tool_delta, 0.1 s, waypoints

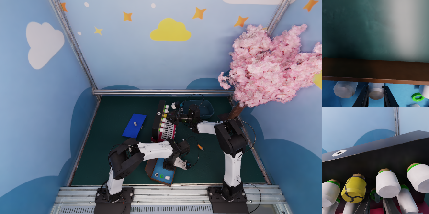R 39 735 548, -97 10 20, 22 23 95, 20. L 61 881 285, 0 100 1, -25 1 -97, 23. Camera 903, 1 76 65, 100 -1 0

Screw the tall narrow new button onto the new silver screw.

R500500500500500500494 L496505500499500501477
